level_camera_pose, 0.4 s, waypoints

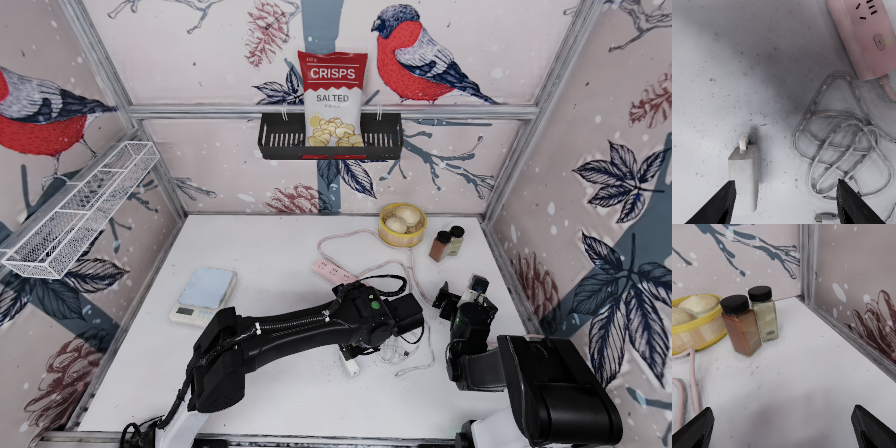R 336 704 436, 34 24 91, 93 6 -37, 94. L 48 700 316, -7 93 36, 88 -11 47, 68. Camera 802, -1 71 70, 100 1 0
R584676359534524591593506463094 L512675329493593536588489547068

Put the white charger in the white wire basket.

L509675322477590537585499553063
